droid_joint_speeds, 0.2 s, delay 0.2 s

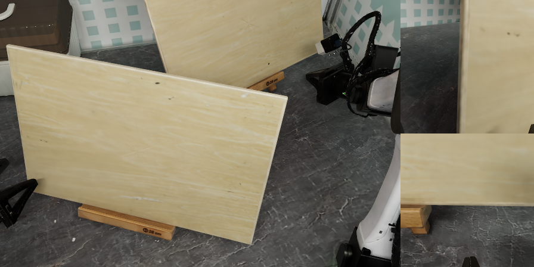R joints -25 115 58 20 -42 -25, 476 -404 63, 82 35 -46, 39 -92 -1, 0. L joints 24 84 16 42 73 14, 296 266 115, 65 -75 -15, -72 -66 19, 93. Camera -118 -2 728, 58 -12 -81, -20 -98 0

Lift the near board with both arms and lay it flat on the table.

[0.29, 0.42, 0.29, 0.30, 0.24, 0.22, 1.00, 0.00, 0.00, 0.00, 0.00, 0.00, 0.00, 0.00]
